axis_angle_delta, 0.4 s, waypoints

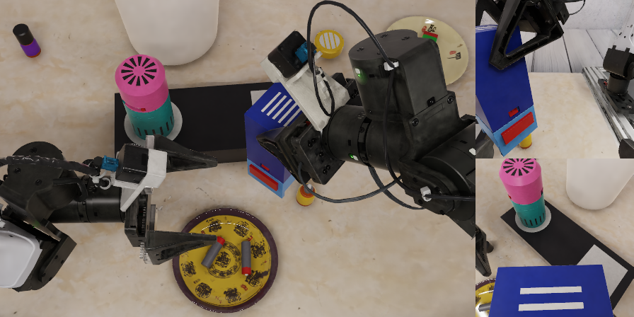R 287 -69 225, 49 58 -65, 76 -66 -2, 64. L 210 25 174, 1 -100 0, -100 -1 2, 92. Camera 3 -2 745, 41 -2 -91, -1 -100 2

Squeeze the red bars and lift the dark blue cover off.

right position: -4.6 1.8 3.7; rotation: 0.16 -0.12 0.98 24.6; gripper: 2.2
left position: 0.0 -0.1 0.2; rotation: -0.47 -0.88 -0.07 0.6; gripper: 9.3
